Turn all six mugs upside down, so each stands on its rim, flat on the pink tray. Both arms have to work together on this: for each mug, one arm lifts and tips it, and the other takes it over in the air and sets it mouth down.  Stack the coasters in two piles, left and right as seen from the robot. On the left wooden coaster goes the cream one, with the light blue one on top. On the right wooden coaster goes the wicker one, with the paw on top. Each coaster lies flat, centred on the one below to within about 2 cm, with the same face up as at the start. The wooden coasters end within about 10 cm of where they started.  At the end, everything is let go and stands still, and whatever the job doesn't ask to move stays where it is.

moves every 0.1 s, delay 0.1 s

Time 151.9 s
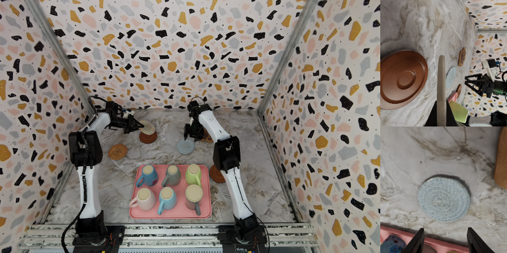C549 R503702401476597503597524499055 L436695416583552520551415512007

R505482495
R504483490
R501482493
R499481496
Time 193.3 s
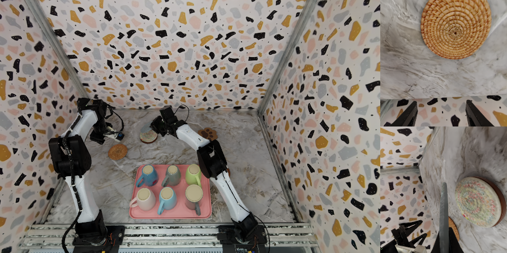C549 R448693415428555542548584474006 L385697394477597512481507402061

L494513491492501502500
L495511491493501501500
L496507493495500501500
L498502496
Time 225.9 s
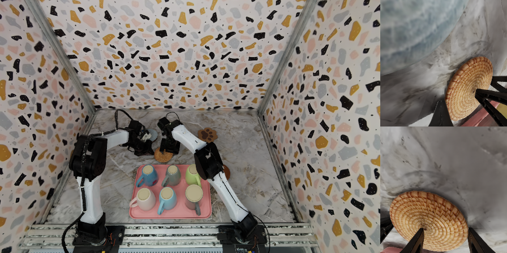C549 R472718385480598502598520492056 L452719385553585507585447499000

R490498500501499504500 L499510494497501503500
R491498500501499504500 L499510494498501503500
R491498500501499504500 L499510494498501503500
R491498500501498504500 L499510494497501503500
R491498500501499504500 L499510494498501503500
R491498500501499504500 L499510494498501503500
R494489500501499504500 L499510494497501503500
R497481499501499504500 L499510494498501503500
R495473499501498506500 L499510494498501503500
R494465499501498508500 L499510494497501503500
R492456499501498512500 L499510494497501503500
R490450499502498516500 L499510494498501503500
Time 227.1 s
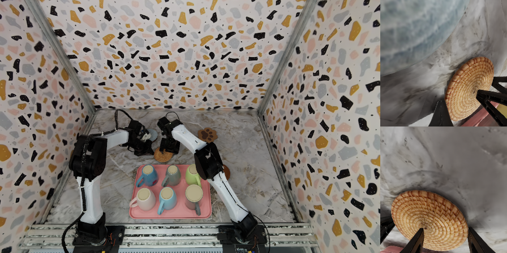C549 R472717385480598502598520492056 L452719385553585507585447499000

R487445499502498521500 L499510494498501503500
R483438499503498526500 L499510494498501503500
R480439500504498529500 L499510494498501503500
R479444502504498529500 L499510494498501503500
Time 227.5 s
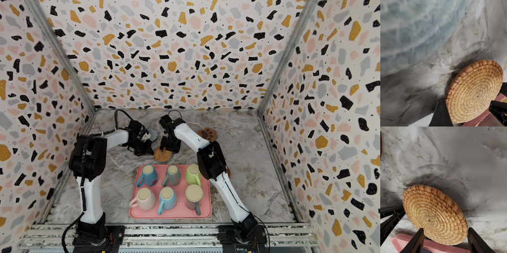C549 R472711385471596501595529491056 L452719385553585507585447499000

R480457502504498525500 L499510494497501503500
R482470503503498521500 L500510494497501503500
R491482502502499514500 L500510494497501503500
R508487502501501506500 L500510494497501503500
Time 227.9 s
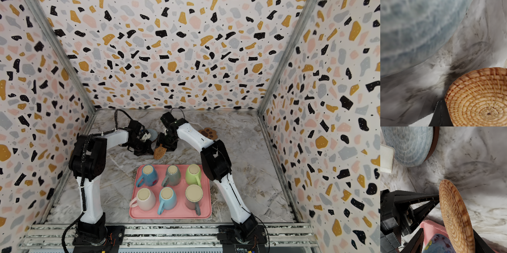C549 R462704384448586502585552497056 L451719385553585507585447499000

R517485505501504501500 L500510494498501503500
R521483506501504499500 L500510494498501503500
R523481506501505497500 L500510494498501503500
R525482505500505496500 L500510494497501503500
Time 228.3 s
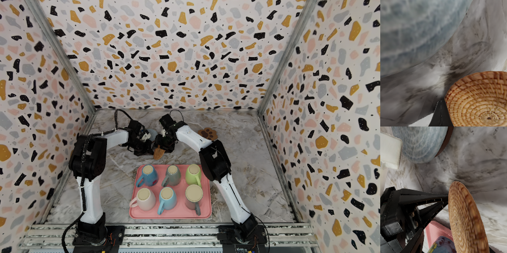C549 R458706384443582501582557498056 L451719385553585507585447499000

R525483505500505496500 L500510494497501503500
R524485504500505496500 L500510494498501503500
R521489504500504496500 L500510494498501503500
R514497501500503496500 L500510494497501503500
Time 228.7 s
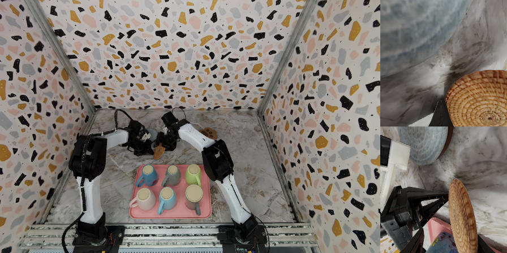C549 R462701385443582503582557497056 L451719385553585507585447499000

R507505498499501496500 L500510494498501503500
R502507497499500497500 L500510494498501503500
R499505498 L500510494498501503500
R498504499 L500510494497501503500
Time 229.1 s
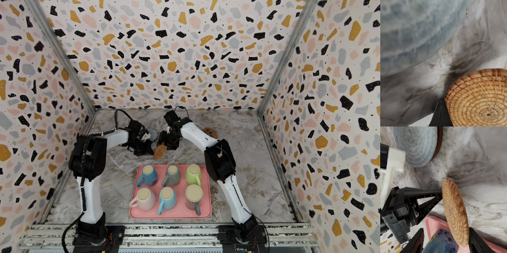C549 R465700385446584504584554494056 L451719385553585507585447499000

R498503500 L500510494498501503500
R498503501 L500510494498501503500
R498503501 L500510494498501503500
R498502501 L500510494498501503500
R498502501 L500510494498501503500
R498502501 L500510494498501503500
R498502501 L500510494497501503500
R498502501 L500510494498501503500
R498502501 L500510494498501503500
R498502501 L500510494498501503500
R498502501 L500510494498501503500
R495503501500499504500 L500510494497501503500
R492503501500499508500 L500510494498501503500
R493504499500499508500 L500510494498501503500
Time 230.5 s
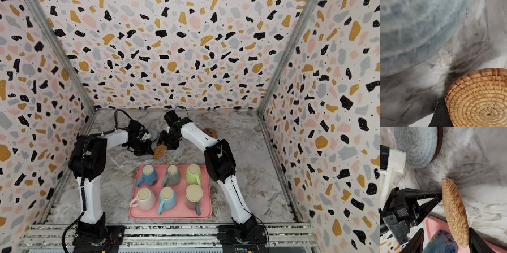C549 R465700386445583505583555495056 L451719385553585507585447499000

R496507497498500508500 L500510494497501503500
R496503498499500510500 L500510494498501503500
R496499500500500511500 L500510494498501503500
R497493500501500510500 L500510494497501503500
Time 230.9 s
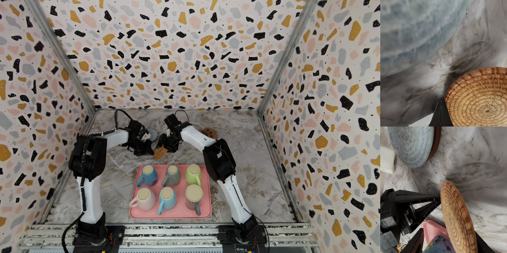C549 R463707384441581503581559495056 L451719385553585507585447499000

R498485502502500509500 L500510494498501503500
R499480504502501507500 L500510494498501503500
R500479503501501506500 L500510494498501503500
R501479502501501505500 L500510494498501503500
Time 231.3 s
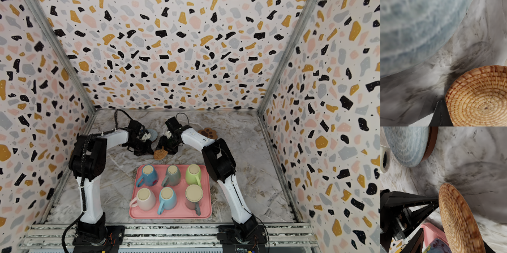C549 R462709384438578503578562496056 L451719385553585507585447499000

R501479501501501505500 L500510494497501503500
R502481501501501504500 L500510494498501503500
R501486500 L500510494498501503500
R501494500 L500510494498501503500
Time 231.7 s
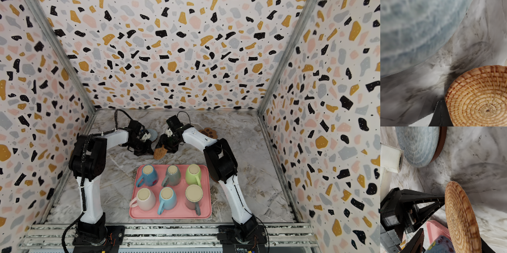C549 R462705385435576504576565496056 L451719385553585507585447499000

R501502499 L500510494498501503500
R501506498 L500510494497501503500
R501505499 L500510494497501503500
R501504499 L500510494498501503500
